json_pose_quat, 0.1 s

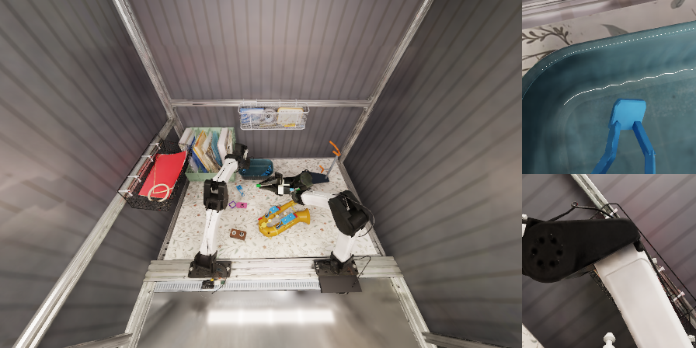R 285 47 311, -23 96 18, 64 1 77, 12. L 610 158 103, 58 -16 -80, -23 -97 2, 31. Camera -125 54 897, 63 0 -77, -1 -100 -1
{"right": {"position": [0.285, 0.047, 0.311], "rotation": [0.334, -0.139, -0.626, -0.691], "gripper": 0.012}, "left": {"position": [0.610, 0.158, 0.103], "rotation": [0.048, 0.943, -0.106, 0.311], "gripper": 0.031}}

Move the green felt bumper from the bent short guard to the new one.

{"right": {"gripper": 0.000}, "left": {"position": [0.617, 0.153, 0.093], "rotation": [0.035, 0.941, -0.111, 0.317], "gripper": 0.000}}
